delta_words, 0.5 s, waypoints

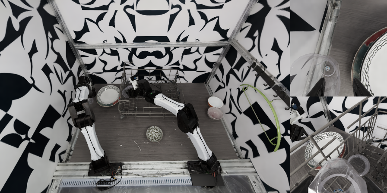R -115 691 626, -71 41 58, 68 18 71, 68. L -453 795 652, -21 87 45, 96 10 26, 40. Camera 888, 0 78 63, 100 0 0

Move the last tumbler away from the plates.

R left 2 down 29 near 13 tipnear 3 ccw 1 tipright 1 close 40 L left 7 down 23 away 16 tipaway 2 close 28
